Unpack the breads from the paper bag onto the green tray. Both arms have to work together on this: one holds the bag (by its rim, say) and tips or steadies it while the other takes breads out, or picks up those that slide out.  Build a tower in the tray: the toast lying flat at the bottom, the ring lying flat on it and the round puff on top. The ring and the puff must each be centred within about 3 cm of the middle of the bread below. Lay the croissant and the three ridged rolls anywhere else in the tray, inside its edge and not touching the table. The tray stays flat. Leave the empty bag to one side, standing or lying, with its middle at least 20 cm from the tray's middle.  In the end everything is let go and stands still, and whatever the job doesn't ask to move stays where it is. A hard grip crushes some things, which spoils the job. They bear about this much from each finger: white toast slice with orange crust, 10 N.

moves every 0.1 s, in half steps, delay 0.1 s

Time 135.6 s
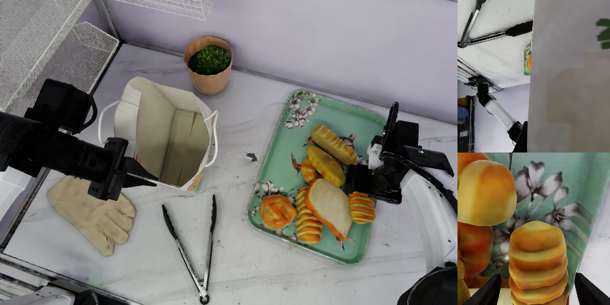C567 R582685304502599511597501474078 L465632293574567492529479593001

R499526504
R499518503
R499512504
R499508504502500499495
R499506503502500499495
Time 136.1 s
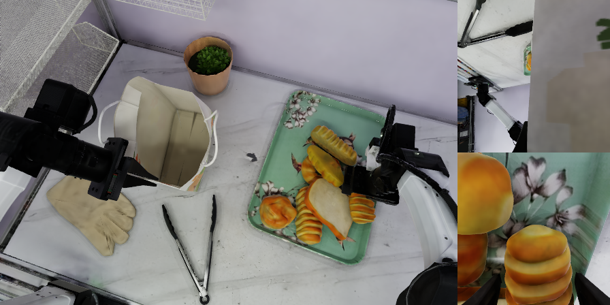C567 R582687304502599511597501474077 L465632293574567492529479593001

R499506503502498499494
R499506503500500500494
R498504501500500500494
R500504500500500500494
R499502503502500499494
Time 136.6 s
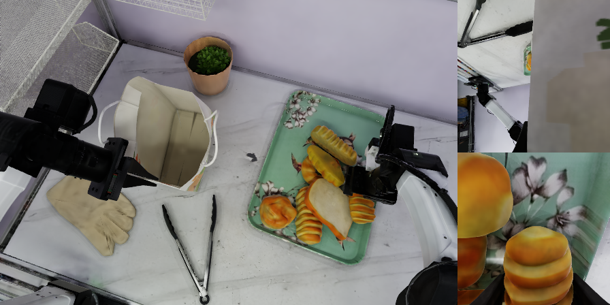C567 R582688304502599511597501474067 L465632293574567492529479593001

R498502501501500502494
R498500501501500502494
R498498501501500502494
R498498501501500502494
R498498501501500502494
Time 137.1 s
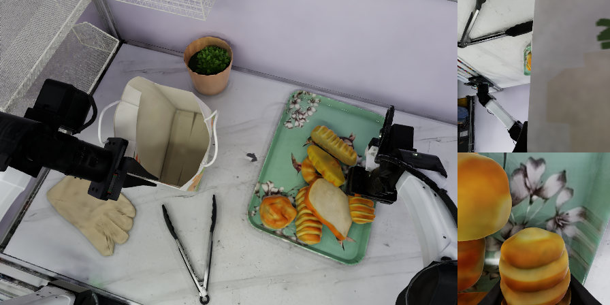C567 R583688304503599512597500474058 L465632293574567492529479593001

R498498501501500502494
R500498500501500502494
R500498500500500500495
R500498500500500500495
R500498500500500500507
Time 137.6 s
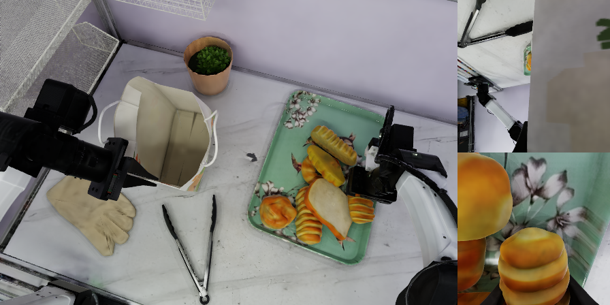C567 R583688304502599512597501474055 L465632293574567492529479593001

hold
hold
hold
R500468500 L500506500
R500438500 L501512502
R500424500 L501514502
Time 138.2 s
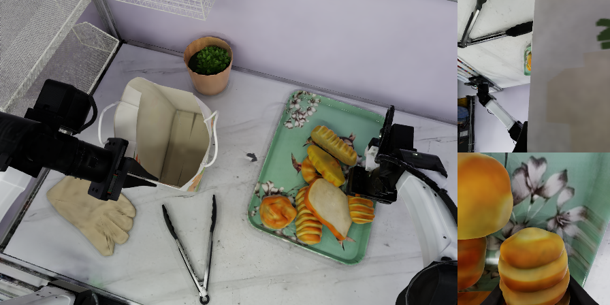C567 R582687304502599511597501474055 L465633293574567491529480593001

R502408499 L501514504
R499402492 L502518506
R501406489 L503520508
R489404493500500500500 L503520509
R478408493500502500500 L503518509
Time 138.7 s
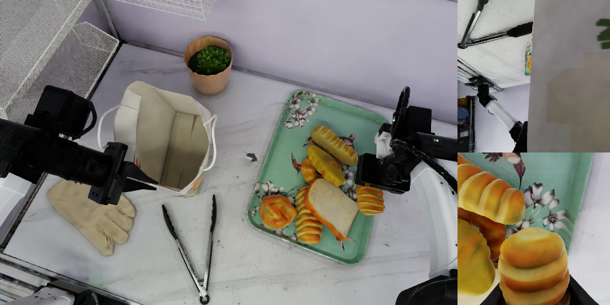C567 R583672306502599513597501474055 L465634292574566492529479593001

R473420495 L501518510
R451450504502504499500 L505514520499500504514
R434482512502508499500 L506512530499500504509
R422500520506510498500 L509508539499500504506
R447500518505510496500 L508502535
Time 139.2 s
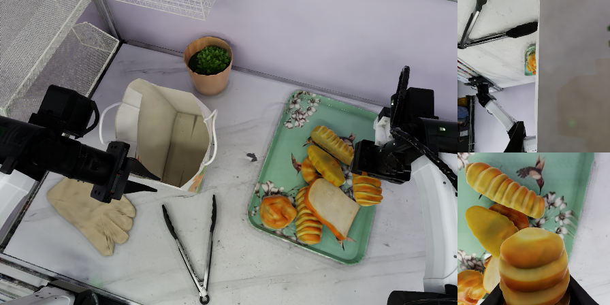C567 R573660309501598518597503474055 L466635293574566491529480594011

R454500526509512495500 L507496540505500502513
R455500535513514494500 L508494542505500502513
R445500544518516492500 L511496551505500502507
R459498540516512492500 L507498540
R452494544519512493500 L507498540503500503514
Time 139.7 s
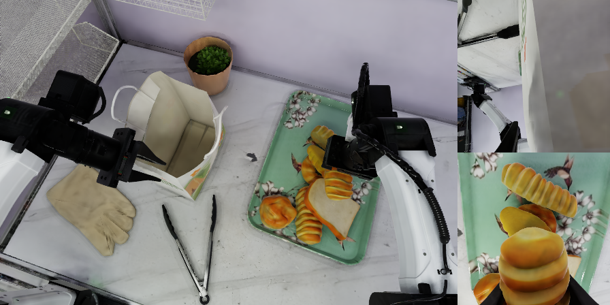C567 R559661313502598522596504471055 L467635300575566491529480594022

R453496548519514493500 L506498542503500503514
R445496555521516493500 L509496550503500503508
R461492547519514493500 L505500539
R452486546521512493500 L504498537503500503513
R451484549523514492500 L502494537503500503513
